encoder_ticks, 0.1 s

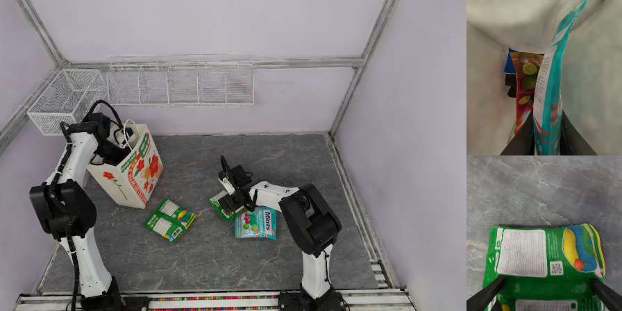R joints 32 110 65 -18 -2 -5, 368 -65 21, 37 28 -89, 61 -79 0, 89. L joints 7 119 115 -73 17 17, 452 313 161, 25 -27 -93, -22 -95 21, 28. Camera -112 -59 881, 64 -1 -77, -2 -100 0
2416,3301,2791,1849,2022,1993,89,2128,3402,3351,1222,2243,2239,28

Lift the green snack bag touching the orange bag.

2418,3233,2817,1755,2020,1988,82,2129,3408,3385,1194,2245,2239,49
